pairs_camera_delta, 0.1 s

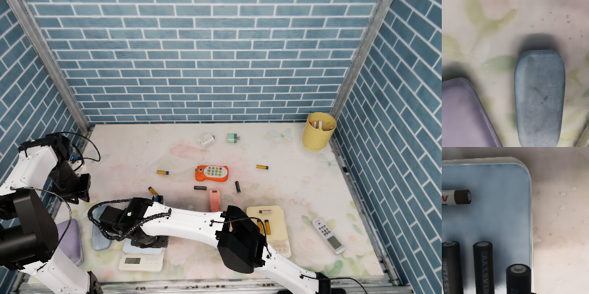R -196 284 802, 2 45 89, 100 4 -4, 13. L -442 168 823, 0 67 74, 98 -14 13, 29. Camera 866, 1 -66 -75

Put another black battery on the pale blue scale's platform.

R: position x=+1 y=+14 z=+21 rotation rx=-0.2 ry=+0.2 rz=-0.1 grip=-13 | L: rotation rx=-0.1 ry=+0.0 rz=+0.0 grip=+1
